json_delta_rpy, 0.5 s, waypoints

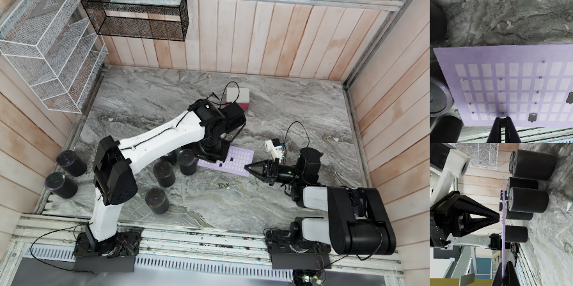R 209 -145 127, 24 97 -8, 9 -10 -99, 1. L 233 -29 139, 2 -3 -100, -31 -95 2, 5. Camera -120 -24 871, 49 -2 -87, -2 -100 1

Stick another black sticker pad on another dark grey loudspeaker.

{"right": {"position": {"x": 0.6, "y": -0.3, "z": -3.2}, "rotation": {"roll": -0.2, "pitch": 0.9, "yaw": -0.5}, "grip": 0.00}, "left": {"position": {"x": -87.7, "y": 148.6, "z": 12.9}, "rotation": {"roll": 1.2, "pitch": 1.3, "yaw": -15.4}, "grip": 0.00}}
